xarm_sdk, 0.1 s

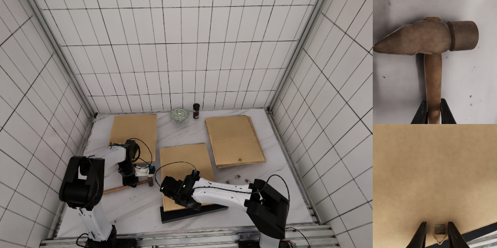R 178 -9 66, 24 -5 -97, -26 -96 -2, 30. L 269 263 16, -14 -5 -99, -95 -29 15, 15. Camera -113 1 919, 65 1 -76, 2 -100 0
right.set_servo_cartesian([178.4, -9.3, 66.1, -178.9, -14.4, -15.5])
right.set_gripper_position(277)
left.set_servo_cartesian([268.6, 262.5, 16.5, 171.4, -0.2, -73.2])
left.set_gripper_position(141)

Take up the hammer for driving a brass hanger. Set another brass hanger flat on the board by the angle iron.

right.set_servo_cartesian([178.9, -11.7, 76.2, -179.9, -14.7, -15.5])
right.set_gripper_position(274)
left.set_servo_cartesian([268.6, 262.5, 16.5, 171.4, -0.1, -73.2])
left.set_gripper_position(0)
